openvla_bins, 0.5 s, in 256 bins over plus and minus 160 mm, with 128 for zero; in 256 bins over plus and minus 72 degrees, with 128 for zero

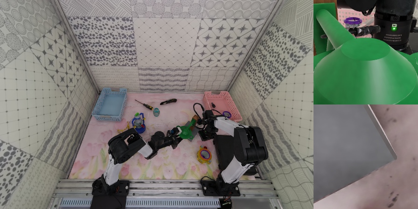R 330 240 927, 0 63 77, 95 -23 19, 22. L 164 194 835, 92 -24 30, 38 72 -59, 23. Camera 886, 1 -63 -77

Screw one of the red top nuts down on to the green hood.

128 121 119 128 128 128 44 128 130 132 128 126 126 45
